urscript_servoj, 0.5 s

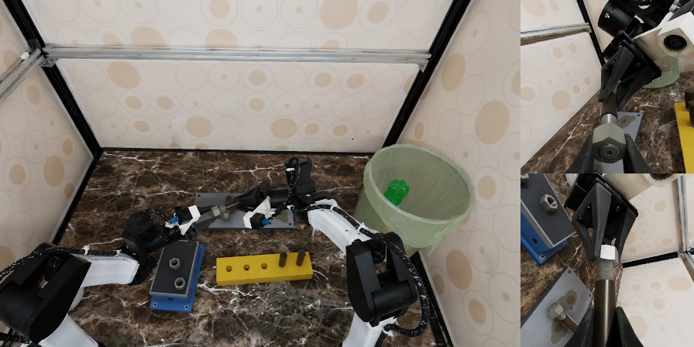R joints 19 103 72 -7 -61 -100, 371 -21 203, 7 95 -29, 43 24 87, 21. L joints -22 96 32 67 38 19, 341 48 197, 48 -88 5, -81 -46 -35, 26. Camera -99 -63 881, 65 -2 -76, 1 -100 3
servoj([0.3333, 1.7968, 1.2607, -0.1258, -1.0654, -1.7534]) # right
rq_move(198) # right
servoj([-0.3880, 1.6803, 0.5601, 1.1697, 0.6685, 0.3280]) # left
rq_move(185) # left

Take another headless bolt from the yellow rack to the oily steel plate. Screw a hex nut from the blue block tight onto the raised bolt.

servoj([0.3284, 1.8036, 1.3648, -0.3230, -1.0556, -1.8013]) # right
rq_move(226) # right
servoj([-0.3780, 1.6705, 0.6101, 1.1216, 0.7194, 0.8284]) # left
rq_move(213) # left
